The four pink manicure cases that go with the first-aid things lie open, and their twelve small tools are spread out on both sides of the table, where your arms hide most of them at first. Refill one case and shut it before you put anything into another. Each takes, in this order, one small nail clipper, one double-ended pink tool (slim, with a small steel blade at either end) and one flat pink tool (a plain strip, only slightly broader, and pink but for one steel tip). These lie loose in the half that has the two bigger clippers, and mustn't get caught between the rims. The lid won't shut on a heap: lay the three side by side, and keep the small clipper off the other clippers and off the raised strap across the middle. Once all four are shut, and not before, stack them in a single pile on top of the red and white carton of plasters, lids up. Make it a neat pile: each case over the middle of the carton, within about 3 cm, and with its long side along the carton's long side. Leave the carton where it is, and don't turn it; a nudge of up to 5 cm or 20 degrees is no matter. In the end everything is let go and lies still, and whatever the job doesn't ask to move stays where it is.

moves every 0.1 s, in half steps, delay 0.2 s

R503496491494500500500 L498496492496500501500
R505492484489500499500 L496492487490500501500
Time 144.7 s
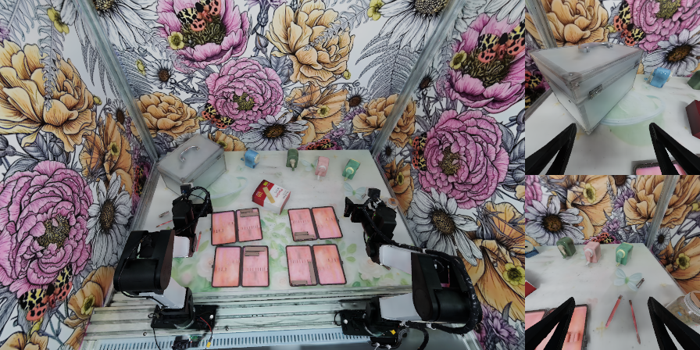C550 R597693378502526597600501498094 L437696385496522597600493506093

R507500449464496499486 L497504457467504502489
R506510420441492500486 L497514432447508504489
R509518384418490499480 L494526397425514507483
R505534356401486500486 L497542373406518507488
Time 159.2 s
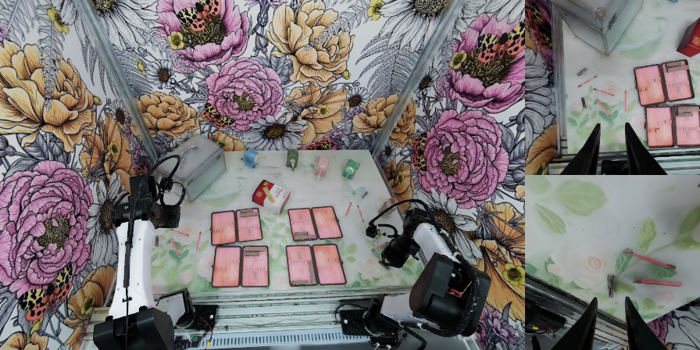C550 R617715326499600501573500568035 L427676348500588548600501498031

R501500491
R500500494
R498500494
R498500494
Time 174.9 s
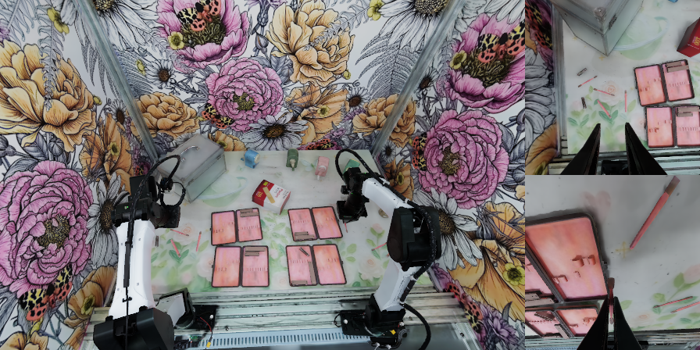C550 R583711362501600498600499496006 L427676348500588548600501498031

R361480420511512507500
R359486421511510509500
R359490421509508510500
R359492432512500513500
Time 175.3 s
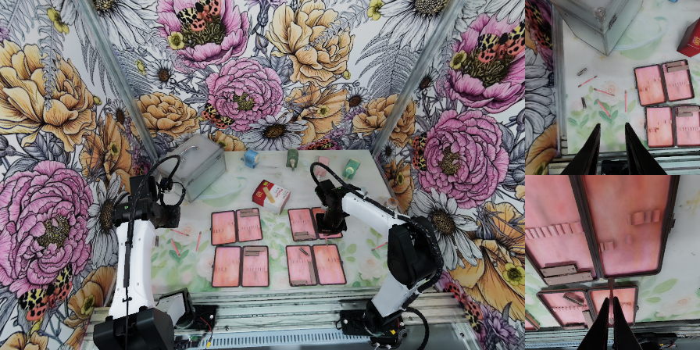C550 R561711347501600499600499496006 L427676348500588548600501498031

R356496443516494518500
R398516455511492513500
R439538461502492508500
R481544468494498500500
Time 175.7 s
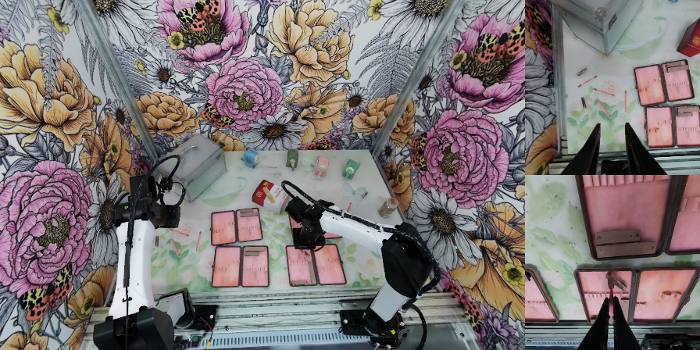C550 R541713336499600502600501501006 L427676348500588548600501498031

R504538473492500494500
R501514485
R495498491
R492492494
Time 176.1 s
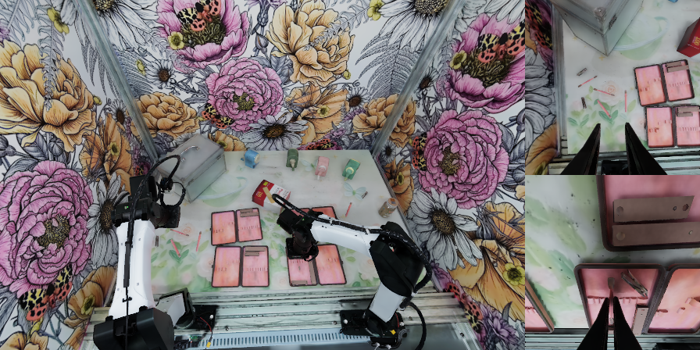C550 R536721330500600500600500504006 L427676348500588548600501498031

R492492494
R491492492
R493492492
R494492494
R496492495
R497492499
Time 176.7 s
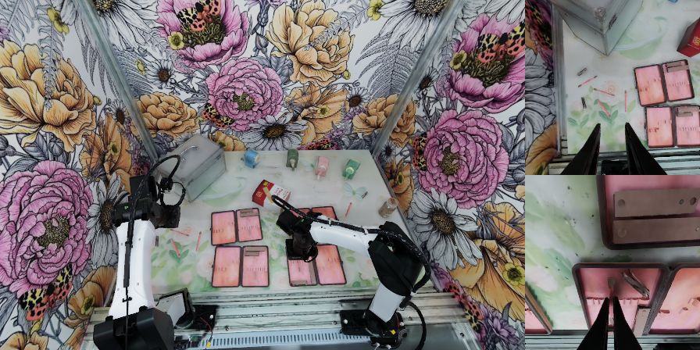C550 R536721330501600500600499504006 L427676348500588548600501498031

R497492499
R499492498
R500492500
R500494500
hold
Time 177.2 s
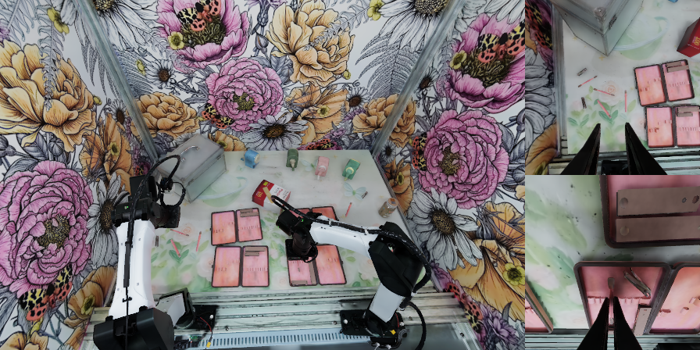C550 R536721330500600500600500505006 L427676348500588548600501498031

hold
hold
R502500499500500500514
R502502499498500501510
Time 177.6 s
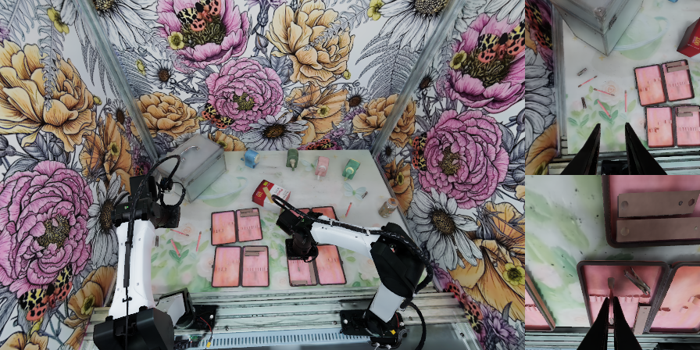C550 R535720330499600501600501505006 L427676348500588548600501498031

R502486499498500501505
R502472499
R526448517499502498500
R548428539499502498500
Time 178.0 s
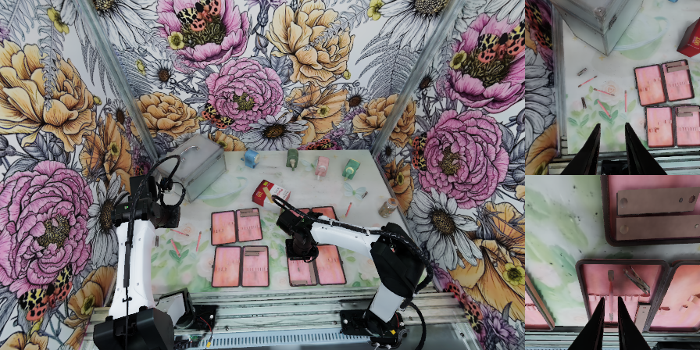C550 R536720329500600500600500505016 L427676348500588548600501498031

R582432573499508498500
R609446593499510496500
R621468604499516496506
R619480609501518497506
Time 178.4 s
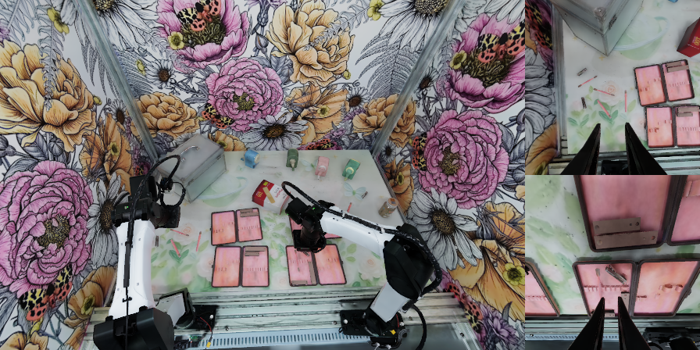C550 R541712334499600499600501500016 L427676348500588548600501498031

R615496612501522497506
R617510612499524496500
R621520609495526497505
R620524607495528497500
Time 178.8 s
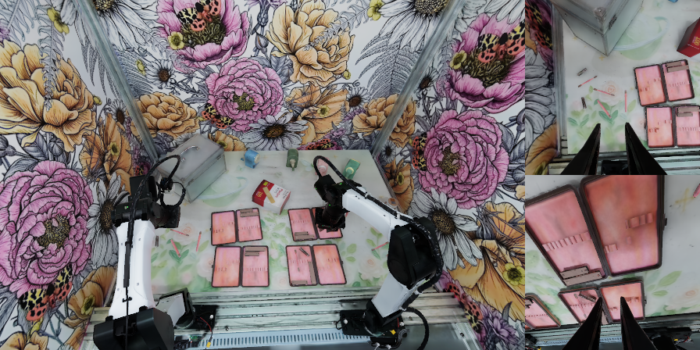C550 R563707353498600500598502481023 L427676348500588548600501498031

R617528603497528497500
R614534602497526497500
R599534592497522499500
R587532583499518498500
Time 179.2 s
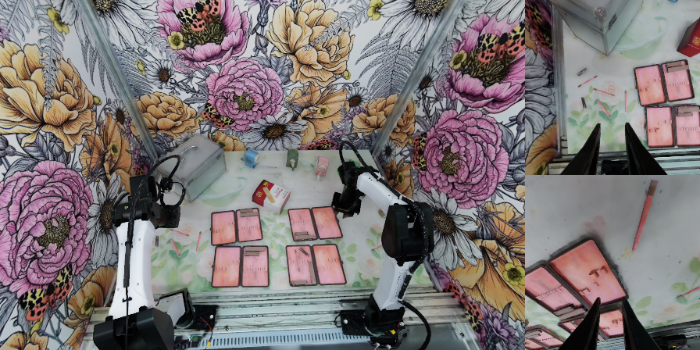C550 R583710371498600499592501461027 L427676348500588548600501498031

R564526562499512498505
R547522548501506497505
R528518529
R517516515
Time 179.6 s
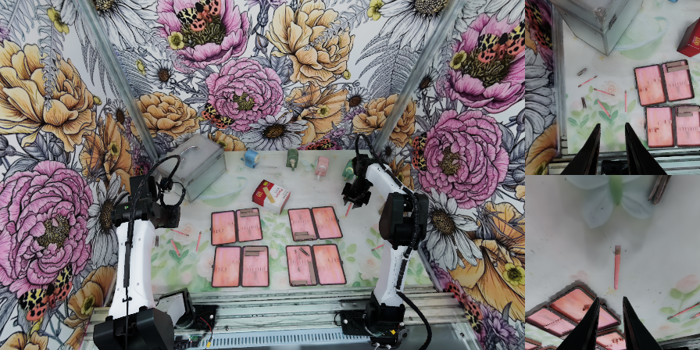C550 R595713384498600501587502450030 L427676348500588548600501498031

R513516508
R513514508
R513516508
R513514507
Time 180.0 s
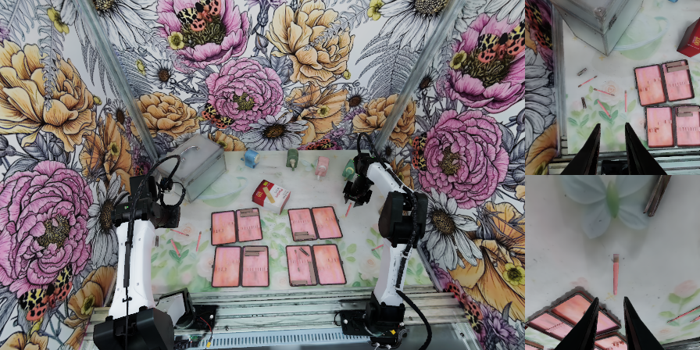C550 R597713386498600501586502450031 L427676348500588548600501498031

R509508503
R506502505
R504498505
hold
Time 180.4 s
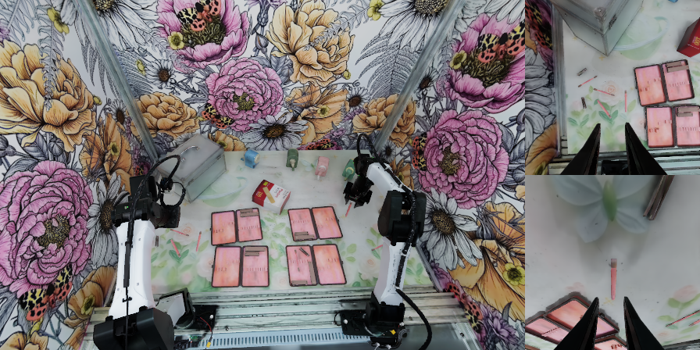C550 R598715386499600500587501450031 L427676348500588548600501498031

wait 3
R502518499
R501534497
R503548497
R501556491
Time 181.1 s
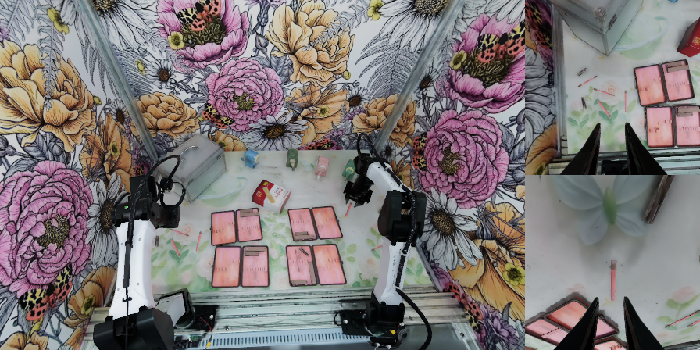C550 R599716387499600501587501451031 L427676348500588548600501498031

R501550496
R499542498
R500534500
R499532498
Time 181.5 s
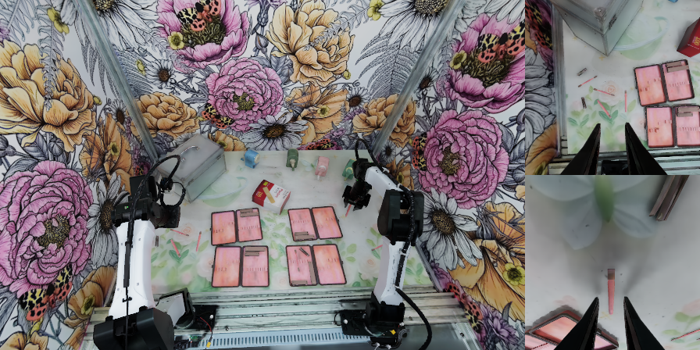C550 R599722386499600500587501450031 L427676348500588548600501498031

R499526496
R499524492
R499524492498500501495
R498524492498500501495
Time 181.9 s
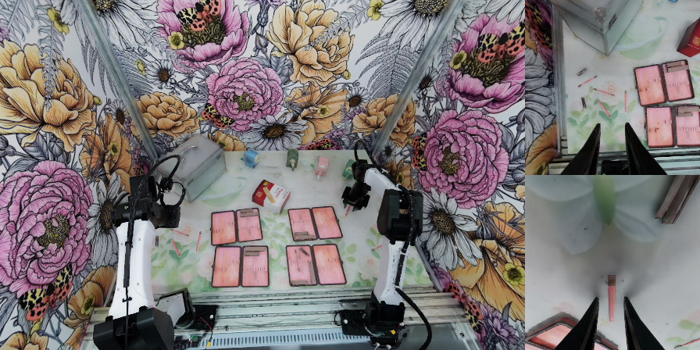C550 R599724387500600501587501451031 L427676348500588548600501498031

R498524492498500501492
R498524492498500501492
R497524490496500501492
R495524491496500501492
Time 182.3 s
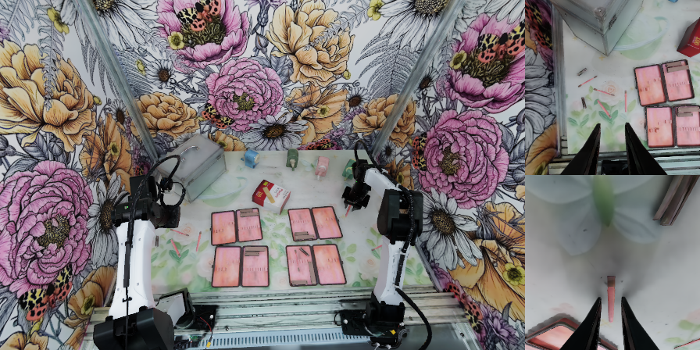C550 R599724387500600501587501450023 L427676348500588548600501498031

R494524489496500501492
R494522489494500502493
R494522489495500504495
R494524489495500504495
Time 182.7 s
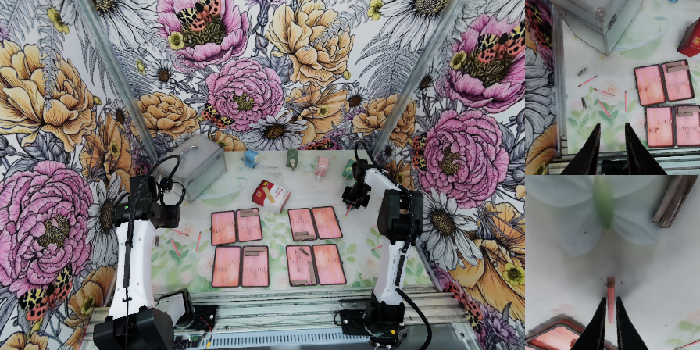C550 R600724387501600502587501450011 L427676348500588548600501498031

R494524489495500504495
R494524489494500502495
R494524487494500502495
R494522489494500502495
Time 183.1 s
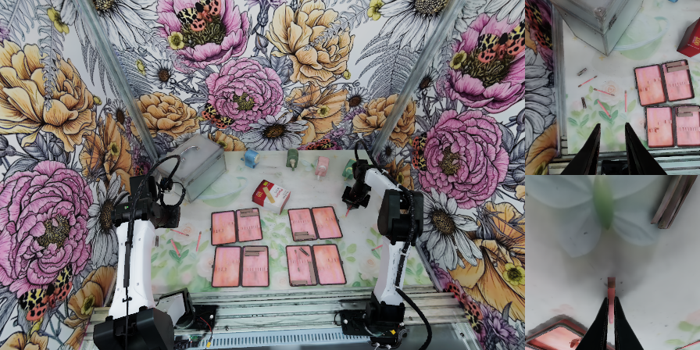C550 R600724387501600503587501450007 L427676348500588548600501498031

R494516489495500504506
R493510492493500504500
R495510491493500504500
R495510491494500502500
R494510494
R494510494
R494510494495500504500
R493510492495500504500
R493510492495500504500
R494510494495500504500
R495494491495500504500
R495476491494500502500
R491440497499500503500
R488404502503500501500
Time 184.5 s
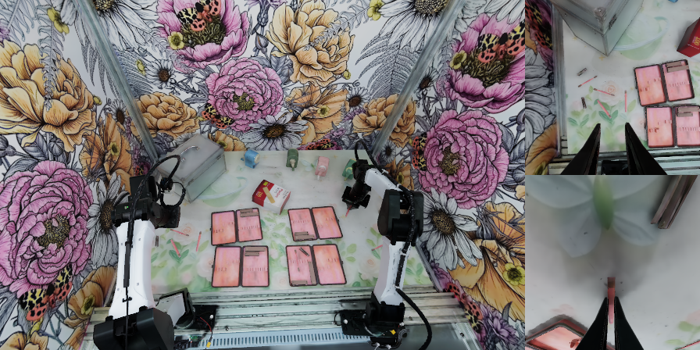C550 R600724387501600503587501450008 L427676348500588548600501498031

R445404471505494503500
R404416434505488503500
R367430393501480504500
R350434386503478503500
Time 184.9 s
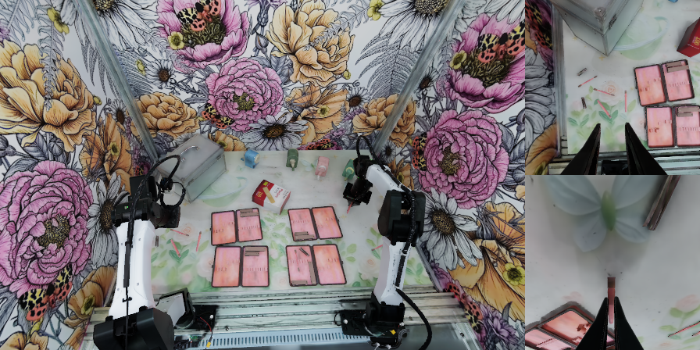C550 R598718386501600502587500452008 L427676348500588548600501498031

R355444395508480504500
R361454399508482506500
R364464401508482506500
R362470401509482508500
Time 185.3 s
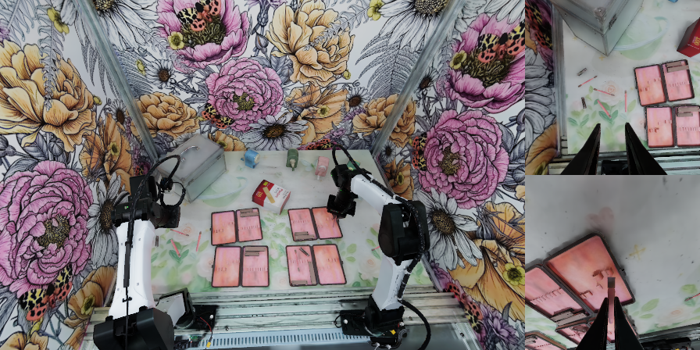C550 R574712366501600498594499467008 L427676348500588548600501498031

R360478397509482508500
R360482396507480508500
R353488408511476513500
R349490420514470519500
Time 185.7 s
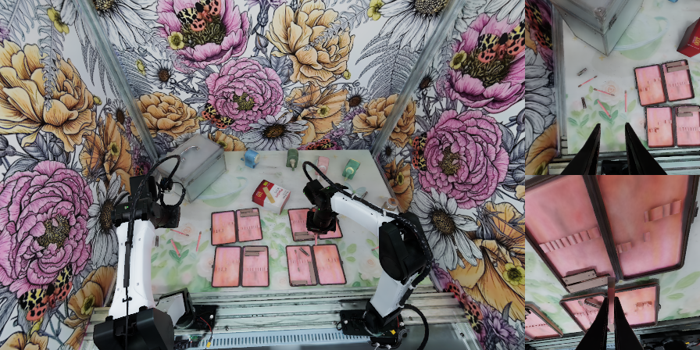C550 R552712348501600499599498484008 L427676348500588548600501498031

R388508437511476515500
R427526448505484509500
R475534460496494501500
R504536472492502494500
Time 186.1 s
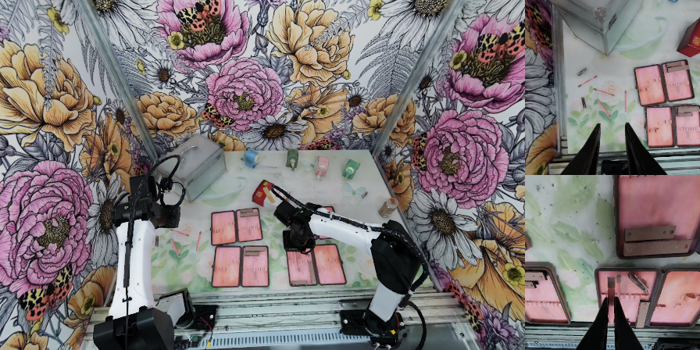C550 R532714335498600503600502503008 L427676348500588548600501498031

R507518481495504497500
R501502489
R494490494
R492486496
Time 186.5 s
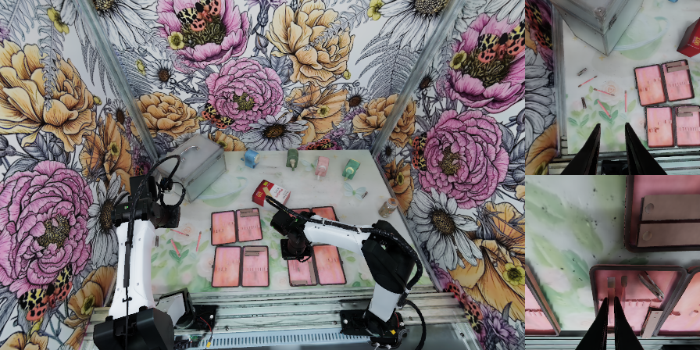C550 R532722330501600500600499506008 L427676348500588548600501498031

R494486495
R494486494
R494486495
R494486495
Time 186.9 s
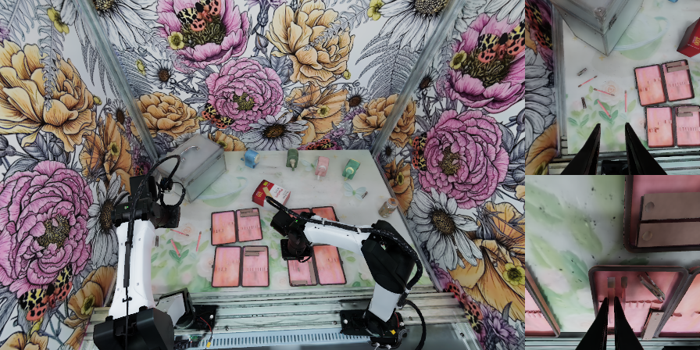C550 R532722330501600500600499505008 L427676348500588548600501498031

R496488495
R497488497
R497490499
R500494500
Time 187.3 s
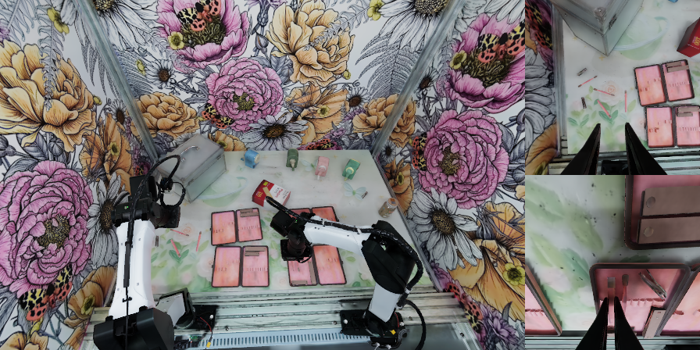C550 R531721329500600500600500504008 L427676348500588548600501498031

hold
hold
hold
hold
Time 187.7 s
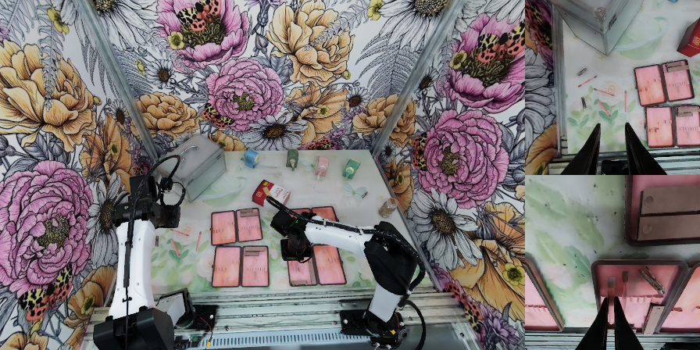C550 R531720329500600500600500504008 L427676348500588548600501498031

R499498503500498500514
R499498503500498500508
R497482503
R497468503
R503444503503494524509
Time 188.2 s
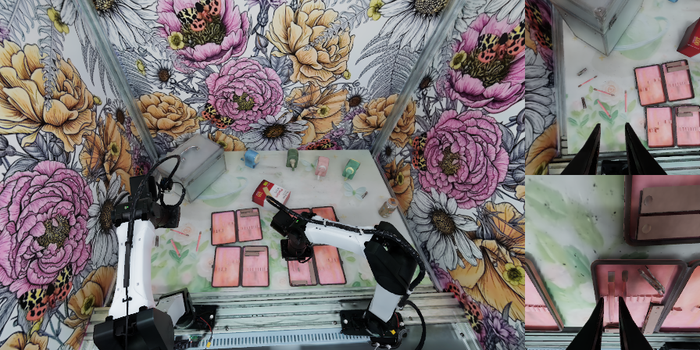C550 R531720329500600500600500504017 L427676348500588548600501498031

R511428501506488546509
R537426484508476571521
R555436476509468587517
R576460461507468588525
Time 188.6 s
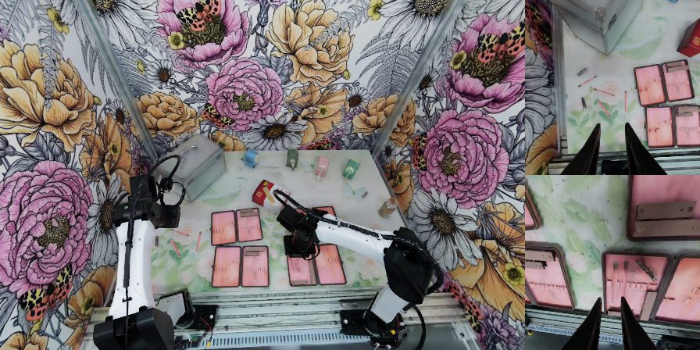C550 R532710329486599503599514506028 L427676348500588548600501498031

R580470456506472586517
R582480461510482583524
R584486467511492582516
R591504490521496571522
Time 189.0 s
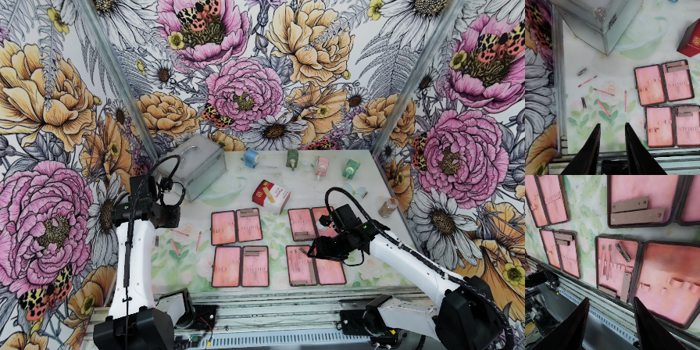C550 R551703325448585506585552508060 L427676348500588548600501498031

R594514512533498559515
R578536519527500544514
R562552518519504534507
R525546498506500525500
